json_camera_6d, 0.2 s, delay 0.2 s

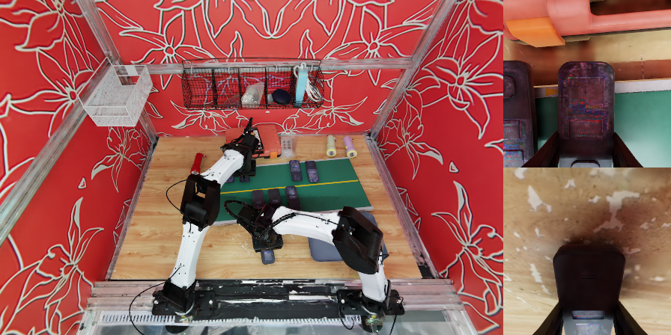R 55 294 837, 3 62 79, 99 -13 6, 47. L -31 26 1017, 1 31 95, 100 -3 0, 47. Camera 864, -2 -61 -79
{"right": {"position": [0.055, 0.294, 0.837], "rotation": [-0.138, -0.778, 0.613, 0.990, -0.125, 0.064], "gripper": 0.047}, "left": {"position": [-0.031, 0.026, 1.017], "rotation": [-0.025, -0.951, 0.309, 1.000, -0.027, -0.001], "gripper": 0.047}}

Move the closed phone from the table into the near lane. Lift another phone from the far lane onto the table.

{"right": {"position": [0.056, 0.266, 0.802], "rotation": [-0.138, -0.777, 0.614, 0.990, -0.121, 0.069], "gripper": 0.003}, "left": {"position": [-0.034, 0.004, 0.978], "rotation": [-0.001, -0.951, 0.309, 1.000, -0.007, -0.018], "gripper": 0.003}}
